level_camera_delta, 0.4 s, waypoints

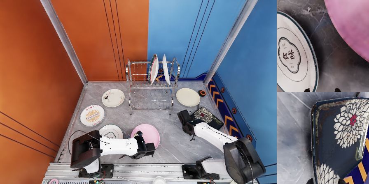R 371 811 371, 58 71 40, 60 -70 38, 28. L -100 822 246, -41 81 42, 68 58 -45, 28. Camera 889, -2 77 64, 100 2 0

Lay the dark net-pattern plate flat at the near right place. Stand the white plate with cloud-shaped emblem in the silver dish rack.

R503503495497500498499 L477489492497500514499
